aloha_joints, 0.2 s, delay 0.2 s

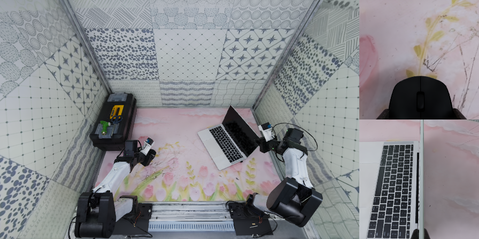R joints -34 74 58 -42 -40 -43, 321 -382 181, 68 32 -66, 38 -92 -5, 3. L joints -2 67 32 -20 19 28, 287 241 73, 52 -36 -78, -57 -82 0, 56. Camera -105 61 907, 63 -1 -78, -1 -100 0
[-0.042, 1.173, 0.559, -0.344, 0.333, 0.481, 0.62, -0.595, 1.296, 1.011, -0.738, -0.698, -0.752, 0.03]

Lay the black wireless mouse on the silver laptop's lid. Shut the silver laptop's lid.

[-0.042, 1.173, 0.559, -0.344, 0.333, 0.481, 0.17, -0.596, 1.300, 1.016, -0.748, -0.675, -0.745, 0.32]
